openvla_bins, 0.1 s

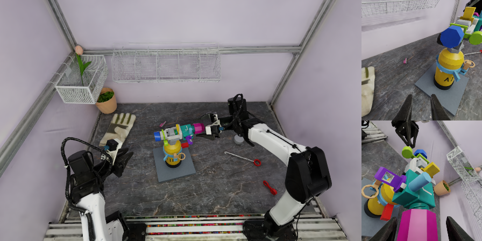R 72 30 766, -97 14 18, -17 -98 -11, 67. L -215 132 731, 56 -41 72, 81 47 -36, 23. Camera 878, 0 -63 -77

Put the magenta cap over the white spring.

129 129 126 153 111 128 189 128 128 128 128 128 128 62
